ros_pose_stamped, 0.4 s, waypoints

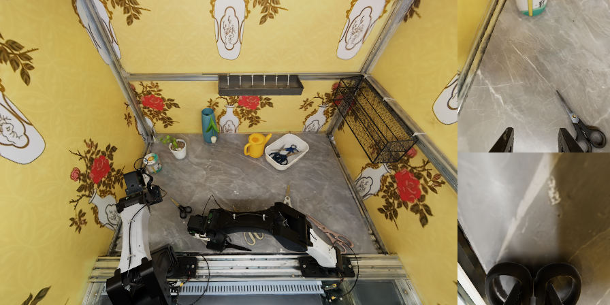R 94 120 13, -1 -1 -100, 97 -23 -1, 18. L 249 403 149, 53 17 -83, 31 -95 0, 38. Camera -126 69 888, 63 1 -77, 0 -100 -1
right_pose: {position: {x: 0.0937, y: 0.1196, z: 0.0133}, orientation: {x: 0.784, y: 0.621, z: -0.007, w: 0.002}}
right_gripper: {position: 0.0184}
left_pose: {position: {x: 0.2486, y: 0.4032, z: 0.1492}, orientation: {x: -0.946, y: -0.148, z: -0.286, w: 0.046}}
left_gripper: {position: 0.0382}

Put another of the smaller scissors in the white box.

right_pose: {position: {x: 0.0937, y: 0.1196, z: 0.0633}, orientation: {x: 0.787, y: 0.617, z: -0.004, w: 0.004}}
right_gripper: {position: 0.0000}
left_pose: {position: {x: 0.2480, y: 0.4028, z: 0.1487}, orientation: {x: -0.945, y: -0.148, z: -0.287, w: 0.046}}
left_gripper: {position: 0.0380}
